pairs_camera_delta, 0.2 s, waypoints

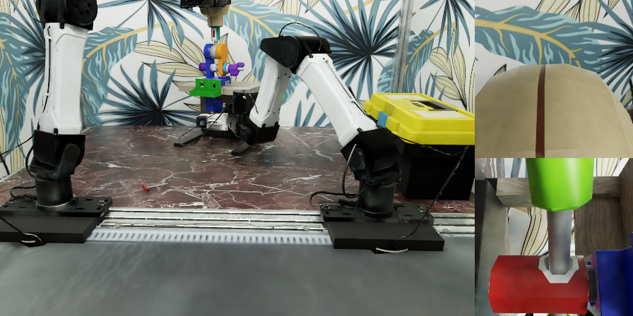R -24 -135 1194, -24 -30 92, 1 -95 -31, 30. L -65 -440 1068, 44 -11 89, 89 14 -43, 90. Camera 354, 0 -95 -32

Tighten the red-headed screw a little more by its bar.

R: position x=+0 y=+0 z=+0 rotation rx=+0.0 ry=+0.0 rz=+0.1 grip=-30 | L: position x=+0 y=+0 z=+0 grip=+1
